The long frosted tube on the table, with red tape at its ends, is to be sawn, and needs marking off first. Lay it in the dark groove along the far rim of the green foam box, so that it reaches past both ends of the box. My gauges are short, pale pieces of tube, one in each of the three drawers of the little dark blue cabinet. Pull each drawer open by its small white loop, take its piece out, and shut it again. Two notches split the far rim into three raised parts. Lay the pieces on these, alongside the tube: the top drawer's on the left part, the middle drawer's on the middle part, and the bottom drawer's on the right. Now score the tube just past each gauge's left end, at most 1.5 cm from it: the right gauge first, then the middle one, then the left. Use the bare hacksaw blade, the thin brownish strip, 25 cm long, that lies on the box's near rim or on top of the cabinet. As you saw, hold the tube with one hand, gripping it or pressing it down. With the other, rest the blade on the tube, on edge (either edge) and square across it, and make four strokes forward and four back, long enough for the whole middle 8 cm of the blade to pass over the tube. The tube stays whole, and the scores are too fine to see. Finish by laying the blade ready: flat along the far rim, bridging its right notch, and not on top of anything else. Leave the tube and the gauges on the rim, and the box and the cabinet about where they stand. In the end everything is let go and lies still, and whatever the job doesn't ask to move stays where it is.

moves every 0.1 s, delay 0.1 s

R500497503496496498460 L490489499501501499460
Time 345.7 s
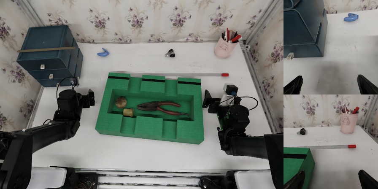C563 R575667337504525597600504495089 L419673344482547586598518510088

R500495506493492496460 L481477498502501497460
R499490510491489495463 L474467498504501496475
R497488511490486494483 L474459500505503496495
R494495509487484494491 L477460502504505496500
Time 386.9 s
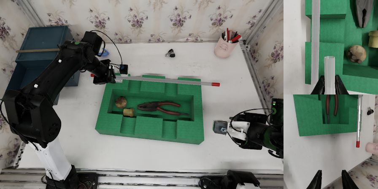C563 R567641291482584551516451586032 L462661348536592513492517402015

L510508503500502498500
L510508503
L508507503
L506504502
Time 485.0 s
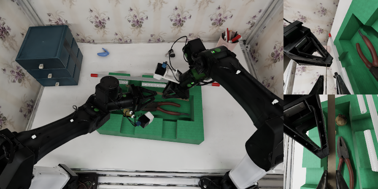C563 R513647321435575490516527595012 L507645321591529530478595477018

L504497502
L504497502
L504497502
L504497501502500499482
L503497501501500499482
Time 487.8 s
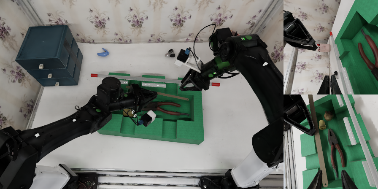C563 R533640329435576500537531588030 L507647321590528535482594470001

R544501508492523493500 L491496504487478484500
R542503508491524492500 L490492506488476483500
R537506508491524492500 L490491506488476482500
R533507509491525492500 L489492506488475482500
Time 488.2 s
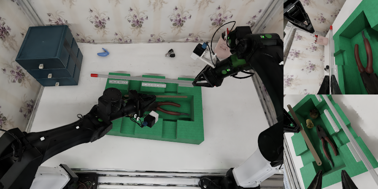C563 R546641333440579509558536573030 L506650321584525547499589455001

R526509510491525492470 L489493507487475482500
R522509512492526492470 L488493507487475482500
R517511514493527492489 L490492508487474482500
R514512515493527491500 L491494507487474482500
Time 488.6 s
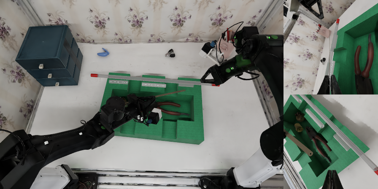C563 R552645336447583514575539553000 L506651321576524560519581444001

R510513517494528491500 L493494507487474482500
R507513518495528491500 L493496509487474482500
R503518518494528491500 L496497511487474482500
R502520520494528491500 L500497512486473482500
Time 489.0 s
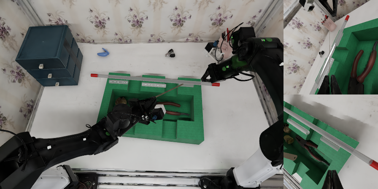C563 R554650340456588519588537529000 L507651321566523572541569440001

R504530521495524492500 L502497512487475484500
R505541522496520494500 L502499510488477486500
R506548520496515494500 L500502510489479489500
R505535516499510495500 L503505509487478489500
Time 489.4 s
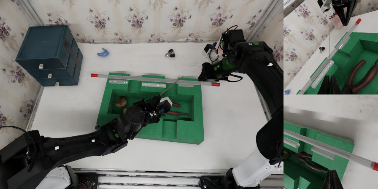C563 R554659345464591521593535508000 L511649322555524580560555442001

R504517513502506496500 L507505509486477488500
R503505510503503497500 L510505509485475487500
R503502507503502497500 L511507508484475487500
R503503505502501497500 L508509508484474487500
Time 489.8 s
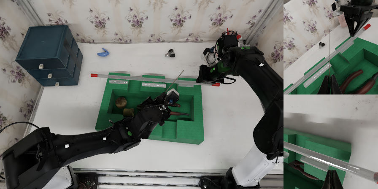C563 R554663347466591522594534504000 L517648324544529585574542447001

R503503504501501496500 L507511507484474488500
R503507502501501497500 L506512506484474489500
R502511500 L506513506484474489500
R501515499 L506515505484474490500
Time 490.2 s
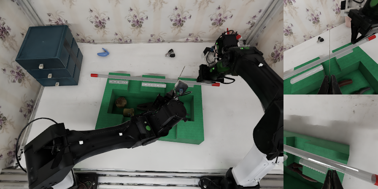C563 R555664348468592524595532504000 L526648326530538587590520461001

R501514500 L505517506483474490500
R500508502 L503522508484476492500
R500507502 L500525509485477494500
R500507502 L493528510489483498500
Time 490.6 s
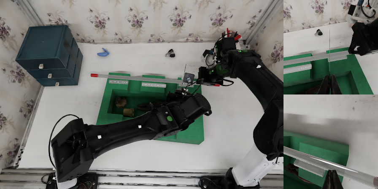C563 R555666347468592524595532503000 L534649329521548585597504475001

R500507502 L488528511493487501500
R500507502 L484525511496490503500
R500507502 L488516510499493502500
R500507502 L492511510500495502500
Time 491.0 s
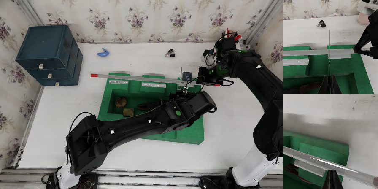C563 R555666347468592524595532503000 L533656331512555583599500485001

R500507502 L493508509501496501500
R500507502 L494509510501497502500
R500507502 L494511511501497501500
R500507502 L495511512501497501500
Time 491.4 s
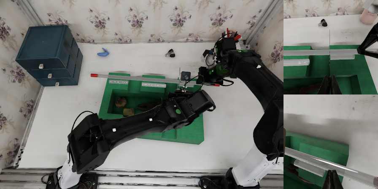C563 R555666347468592524595532503000 L533657332511555583599500486001

R500507502 L496511511501497501500
R500507502 L496509508501498502500
R500507502 L497507506
R500507502 L497504505
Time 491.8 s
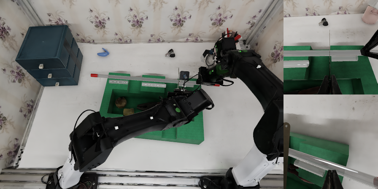C563 R555666347468592524595532503000 L533659334511556582599500487001

R500507502 L496503505
R500507501 L496503505
R500507502 L496504505501498502500
R500507501 L496504504
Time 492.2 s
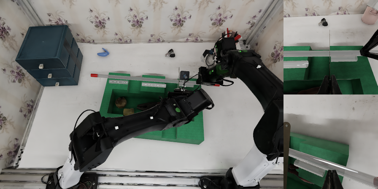C563 R555666347468592524595532503000 L533659334511555583599500487001

R500507502 L496503504
R500507502 L497499502
R500507502 L498497502
R500507502 L499497501
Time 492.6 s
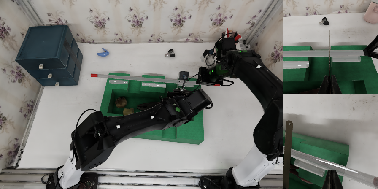C563 R555666347468592524595532503000 L532661335509556583599501488001

R500507502 L499497501
R500507501
R500507502
R500507502
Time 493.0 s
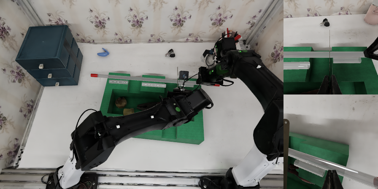C563 R555666347468592524595532503000 L532660336509555583599501489001

R500507502 L500509499
R500507502 L500518499500500501500
R500507501 L499523497499501502500
R500507502 L497527495497501504500
R500507501 L497523496496502504500
R500507501 L499519497495502504500
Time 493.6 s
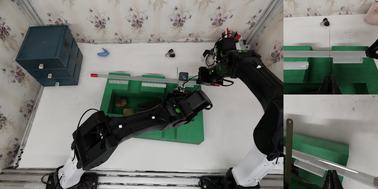C563 R555666347468592524595532503000 L532662336509554584599501489001

R500507501 L502519510494504504500
R500507501 L505519524494506504500
R500507501 L504521535493506505500
R500507501 L502524539493505506500
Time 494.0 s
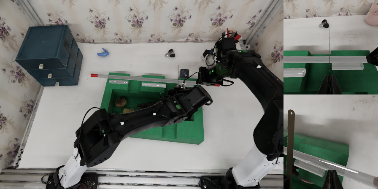C563 R555666347468592524595532503000 L533663344509554584599502488001

R500507501 L502525536492505507500
R500507501 L503525533493505506500
R500507501 L504524532493505506500
R500507501 L504524530493504505500
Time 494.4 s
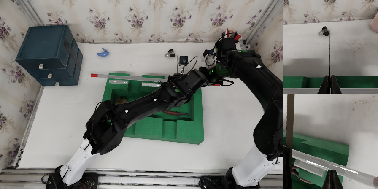C563 R555666347468592524595532503000 L535663359508554584599502489001

R500507501 L502517503494503503500
R500507501 L500511475496501501500
R500507501 L500506455497501500500
R500507501 L497507446496500500500
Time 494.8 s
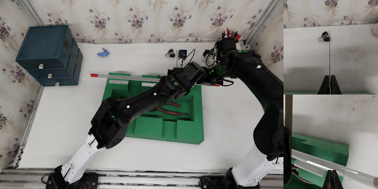C563 R555666347468592524595532503000 L534663361507553585600502490001

R500507501 L498508443496501500500
R500507501 L496510445495501500500
R500507501 L492511446494501501500
R500507501 L490512446493501503500
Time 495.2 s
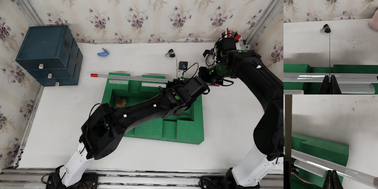C563 R555666347468592524595532503000 L533663348507553585600502490001

R500507501 L489514446492502504500
R500507501 L495516473493504504500
R500507501 L501518501493505503500
R500507501 L506519521493506503500
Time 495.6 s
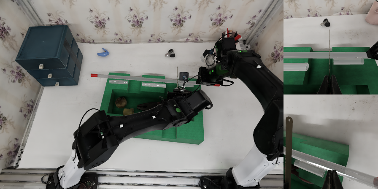C563 R555666347468592524595532503000 L532663337508553584599503489001

R500507501 L505521534493506503500
R500507501 L503523538493505505500
R500507501 L502525536492506506500
R500507501 L504524535493505506500
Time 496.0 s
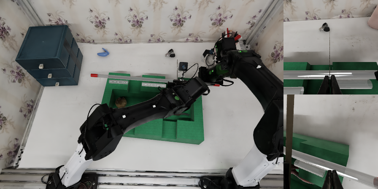C563 R555666347468592524595532503000 L534663352509554584599502489001

R500507501 L504524533493505506500
R500507501 L504524530493504505500
R500507501 L503517502494503503500
R500507501 L501511474496501501500
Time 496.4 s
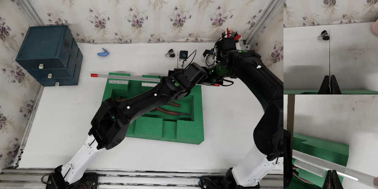C563 R555666347468592524595532503000 L535664364508553584599502489001

R500507501 L501506455497500499500
R500507501 L498507445496500500500
R500507501 L499508442496501500500
R501507501 L495509445495501500500
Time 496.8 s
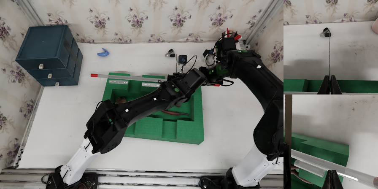C563 R555666347468592524595532503000 L534663353507553585600502490001

R500507501 L492511446494501502500
R500507501 L490512447493501503500
R500507501 L488514447493502504500
R500507501 L494516473493504504500
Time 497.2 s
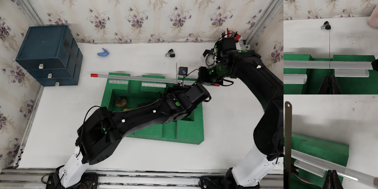C563 R555666347468592524595532503000 L532663341507553585600502491001

R500507501 L501518501493505503500
R501507501 L507519521493506502500
R500507501 L506521534493506503500
R500507501 L504523537492506505500
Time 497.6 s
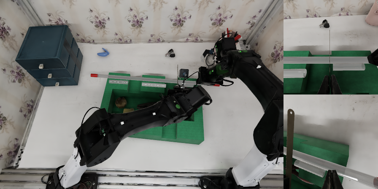C563 R555666347468592524595532503000 L533663344509554584599502489001

R500507501 L503525536492506507500
R500507501 L504524534493505506500
R500507501 L504524533493504506500
R500507501 L503523530493504505500
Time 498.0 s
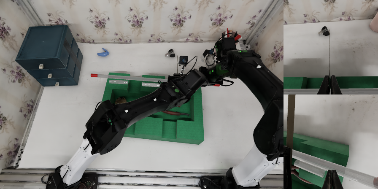C563 R555666347468592524595532503000 L535663357509554584599502488001

R500507501 L502517502495503503500
R501507501 L500511474496501501500
R501507501 L501505455497500499500
R500507501 L498506446496500500500
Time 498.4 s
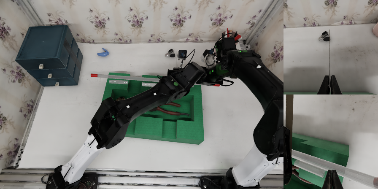C563 R555666347468592524595532503000 L534664361507553585600502490001

R500507501 L498508443496501500500
R500507501 L495509445495501500500
R501507501 L492510447494501502500
R501507501 L490512447493501503500
